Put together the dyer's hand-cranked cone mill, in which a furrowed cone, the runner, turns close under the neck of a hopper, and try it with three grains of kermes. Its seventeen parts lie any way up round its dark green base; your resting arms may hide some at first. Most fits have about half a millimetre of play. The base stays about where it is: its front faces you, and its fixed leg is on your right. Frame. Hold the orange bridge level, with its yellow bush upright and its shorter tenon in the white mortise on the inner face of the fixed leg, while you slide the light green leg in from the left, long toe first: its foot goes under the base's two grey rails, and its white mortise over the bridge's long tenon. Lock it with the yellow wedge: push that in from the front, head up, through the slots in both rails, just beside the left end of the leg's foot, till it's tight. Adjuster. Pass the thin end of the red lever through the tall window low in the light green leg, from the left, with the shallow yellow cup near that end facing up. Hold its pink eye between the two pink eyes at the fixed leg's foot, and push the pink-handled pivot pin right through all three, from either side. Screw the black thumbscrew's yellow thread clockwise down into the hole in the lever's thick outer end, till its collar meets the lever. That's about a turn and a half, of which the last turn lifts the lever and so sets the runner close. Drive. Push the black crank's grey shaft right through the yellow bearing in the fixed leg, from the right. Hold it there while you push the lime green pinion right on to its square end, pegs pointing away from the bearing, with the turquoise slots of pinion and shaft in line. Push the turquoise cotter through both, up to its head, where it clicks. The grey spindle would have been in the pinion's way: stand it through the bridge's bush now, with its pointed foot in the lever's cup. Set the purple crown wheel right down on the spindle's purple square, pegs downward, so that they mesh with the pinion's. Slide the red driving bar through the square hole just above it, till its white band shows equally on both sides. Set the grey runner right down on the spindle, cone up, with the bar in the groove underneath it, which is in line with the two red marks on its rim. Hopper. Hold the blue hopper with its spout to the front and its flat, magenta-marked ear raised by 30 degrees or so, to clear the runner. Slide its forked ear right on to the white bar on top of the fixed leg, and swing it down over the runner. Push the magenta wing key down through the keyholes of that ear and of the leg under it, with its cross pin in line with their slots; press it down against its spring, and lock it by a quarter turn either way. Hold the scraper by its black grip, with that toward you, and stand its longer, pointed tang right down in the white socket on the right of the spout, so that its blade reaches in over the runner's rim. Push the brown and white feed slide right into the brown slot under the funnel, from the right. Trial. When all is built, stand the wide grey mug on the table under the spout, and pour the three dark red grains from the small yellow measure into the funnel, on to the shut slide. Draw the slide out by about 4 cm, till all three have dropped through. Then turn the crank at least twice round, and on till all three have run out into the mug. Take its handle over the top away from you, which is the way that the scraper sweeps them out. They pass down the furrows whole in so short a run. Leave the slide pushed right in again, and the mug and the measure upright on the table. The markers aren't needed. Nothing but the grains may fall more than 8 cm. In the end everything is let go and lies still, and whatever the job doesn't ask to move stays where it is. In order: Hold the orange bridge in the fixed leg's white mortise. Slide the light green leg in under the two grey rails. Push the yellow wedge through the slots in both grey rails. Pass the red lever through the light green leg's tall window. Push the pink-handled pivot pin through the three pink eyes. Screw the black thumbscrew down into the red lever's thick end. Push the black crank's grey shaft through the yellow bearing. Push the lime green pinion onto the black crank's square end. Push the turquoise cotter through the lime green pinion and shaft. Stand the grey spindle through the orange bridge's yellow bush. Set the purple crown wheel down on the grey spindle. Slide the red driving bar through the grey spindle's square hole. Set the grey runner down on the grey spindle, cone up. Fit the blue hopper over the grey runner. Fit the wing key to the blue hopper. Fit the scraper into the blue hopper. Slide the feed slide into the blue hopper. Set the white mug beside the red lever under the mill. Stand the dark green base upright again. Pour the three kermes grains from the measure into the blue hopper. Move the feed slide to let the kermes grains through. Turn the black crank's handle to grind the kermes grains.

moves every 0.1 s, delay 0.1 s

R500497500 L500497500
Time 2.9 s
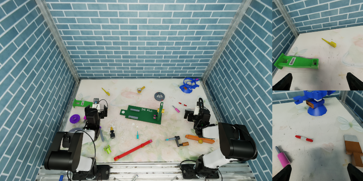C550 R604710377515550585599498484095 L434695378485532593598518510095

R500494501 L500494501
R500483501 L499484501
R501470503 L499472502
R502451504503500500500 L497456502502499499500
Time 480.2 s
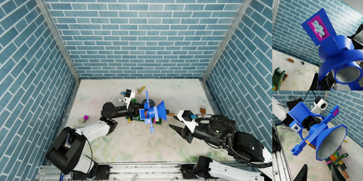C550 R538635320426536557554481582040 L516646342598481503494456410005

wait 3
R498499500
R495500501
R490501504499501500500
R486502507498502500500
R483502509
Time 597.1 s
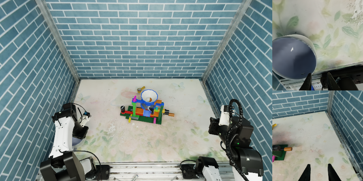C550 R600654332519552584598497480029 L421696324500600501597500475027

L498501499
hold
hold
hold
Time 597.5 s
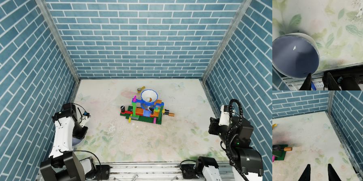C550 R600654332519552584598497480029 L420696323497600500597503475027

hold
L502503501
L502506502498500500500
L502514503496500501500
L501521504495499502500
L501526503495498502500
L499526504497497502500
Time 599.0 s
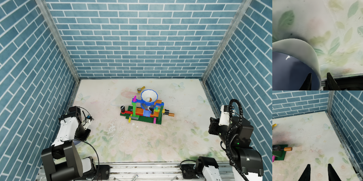C550 R600654332519552584598497480029 L420708324495600495597504474027

L501502499
L501501499
hold
hold
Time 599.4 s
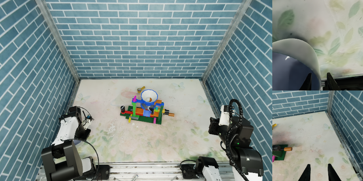C550 R600654332519552584598497480029 L420708324495600494597504475027

L501500500499499500472
L500500499499500500473
L500500500500500500489
hold
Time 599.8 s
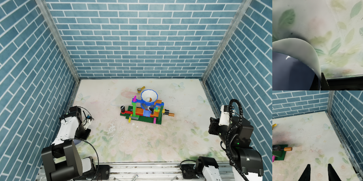C550 R600654332519552584598497480029 L419708324494600494597505476005

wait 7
L501496500
L501492501
L501486501
L501481501
L502474501
L501470503502501500496
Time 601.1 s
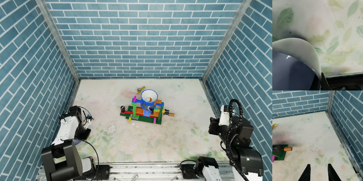C550 R600654332519552584598497480029 L420707323495600492597503477005

L503467506502503501496
L506465507502505501496
L519463513501512501496
L530463518499518501496
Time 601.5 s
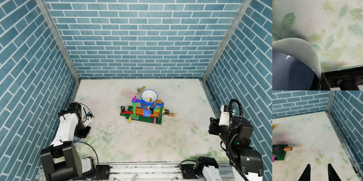C550 R600654332519552584598497480029 L422700325496600492596502472005

L548465520497526502496
L558468519495529503496
L566471511495531504496
L568471504495530506496
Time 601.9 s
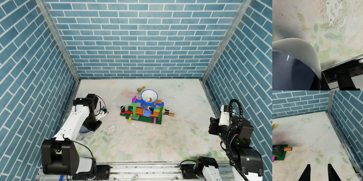C550 R600654332519552584598497480029 L440692333492599491582501443005

L566473493496529507496
L564473486497528508496
L556477480499525508496
L550479478500522507496
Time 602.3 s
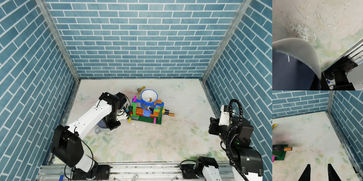C550 R600654332519552584598497480029 L466686331485598491555501416005

L542485484502515505496
L537490490503510503496
L533496499504504500496
L531500505505500497496
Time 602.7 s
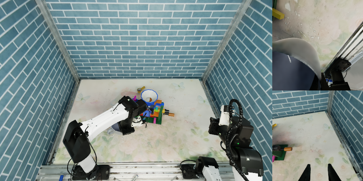C550 R600654332519552584598497480029 L483685325481598494536501407005

L532502510505497495496
L536503512506497493496
L540504511506497492496
L541505509506497491496
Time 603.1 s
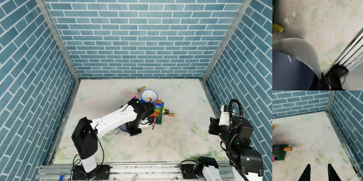C550 R600654332519552584598497480029 L492689326482598496536503407005

L542505508505497490496
L542504508505497490496
L543504508505497490496
L544504507505497489496
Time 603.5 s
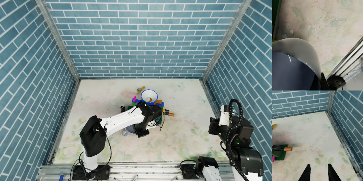C550 R600654332519552584598497480029 L504695327488599498538503407005

L542506506505497490496
L541507505504497490496
L534506507504497492496
L528505509504498492496
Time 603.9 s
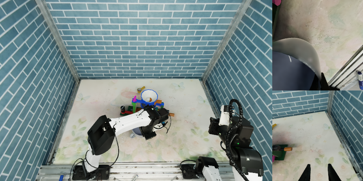C550 R600654332519552584598497480029 L514701326492600499539502408005

L518500511504498494496
L511497512504498495496
L508494510504499496496
L506492509503499496496
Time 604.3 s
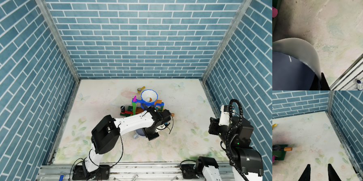C550 R600654332519552584598497480029 L518704327495600500541502409005

L505492507503499497496
L504492507503499497496
L503492506503499497496
L503492507503500497496
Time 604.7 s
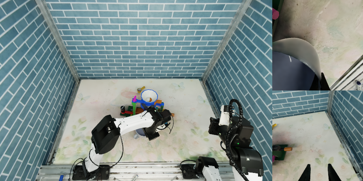C550 R600654332519552584598497480029 L519705327496600500541502409005

L503492506502500498496
L502492504
L502492504
L501493503
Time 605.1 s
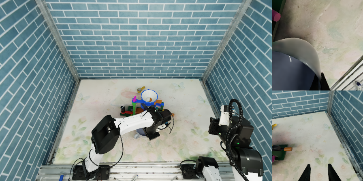C550 R600654332519552584598497480029 L519704328497600501542502409005

L501494502
L500495502
L499496501
L498497500
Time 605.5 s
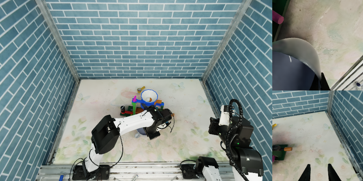C550 R600654332519552584598497480029 L520703328498600502542502409005

L498498500
L499498500
hold
hold
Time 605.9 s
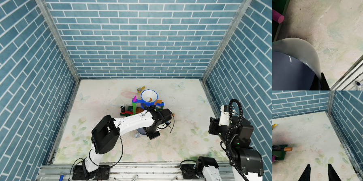C550 R600654332519552584598497480029 L520703328497600502541503409005

hold
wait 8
L500503502
L500505504
L501507505
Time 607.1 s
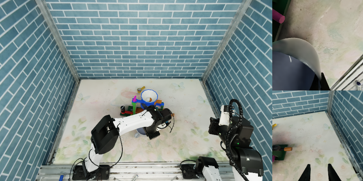C550 R600654332519552584598497480029 L520703329498600502541503409005

L502510506
L503512506
L504513506
L503516505
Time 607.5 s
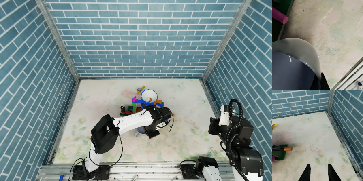C550 R600654332519552584598497480029 L519703330499600502542503409005

L503519505
L503521505
L502522504
L501525502
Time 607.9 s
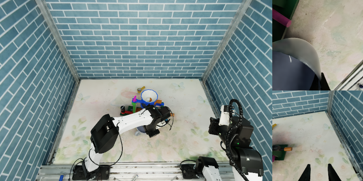C550 R600654332519552584598497480029 L520703332501600504542503409005

L500528500498500503496
L499528499498500503496
L498527498498500504496
L498525498498500504496
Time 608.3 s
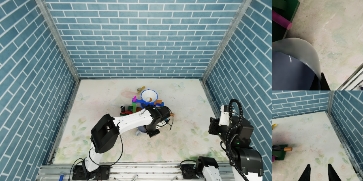C550 R600654332519552584598497480029 L521704332502600504542503409005

L498523498498500504496
L497523498497500504496
L497523498497500504496
L497520497498500504496
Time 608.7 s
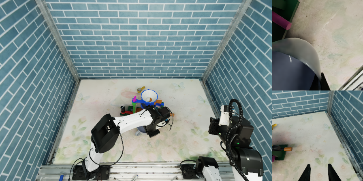C550 R600654332519552584598497480029 L521706332501600504542503409005

L498512498498500503496
L498509498
L498508497
L500500500500500500496
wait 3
L500500500500500500520
L500500500500500500520
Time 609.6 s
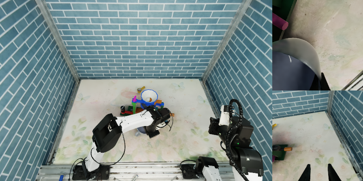C550 R600654332519552584598497480029 L521708332499600504541504409005

L500500499500500500516
L499500498
L499500498
L500500498
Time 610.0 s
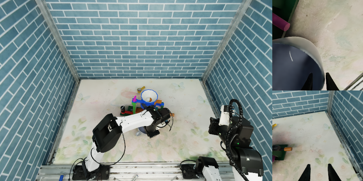C550 R600654332519552584598497480029 L521708333500600505541505409024

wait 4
L500497498
L500495498
L501489497
L501482496
L502475496
L503470498
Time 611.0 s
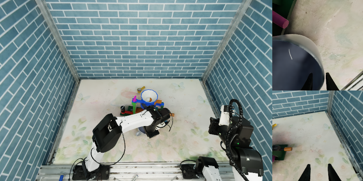C550 R600654332519552584598497480029 L520707333498600504541505409024

L501467499
L499466499
L496463500501500496500
L494459501501501493500
